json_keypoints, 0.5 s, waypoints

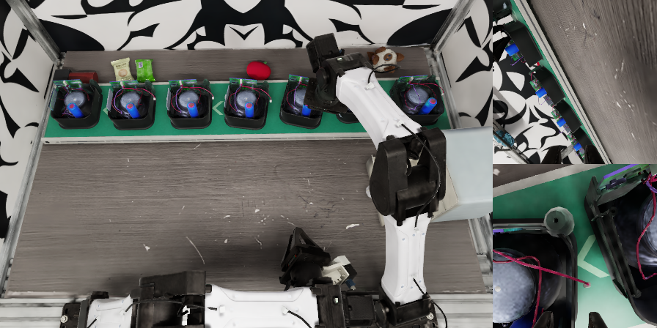R 499 -203 90, 33 -9 -94, -27 -96 0, 22. L 157 -111 107, 88 7 -46, -45 39 -80, 16. Camera -17 -20 881, 41 2 -91, -1 -100 -2
{"right": {"points": [459.8, -192.0, 202.3, 505.2, -182.5, 89.6, 493.7, -223.0, 89.5]}, "left": {"points": [50.8, -119.4, 162.8, 148.5, -103.7, 92.6, 164.9, -117.8, 121.5]}}

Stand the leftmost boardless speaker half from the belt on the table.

{"right": {"points": [463.1, -191.9, 188.0, 509.5, -185.0, 75.6, 497.9, -224.9, 76.1]}, "left": {"points": [50.8, -119.4, 162.8, 148.5, -103.6, 92.4, 165.0, -118.0, 121.6]}}
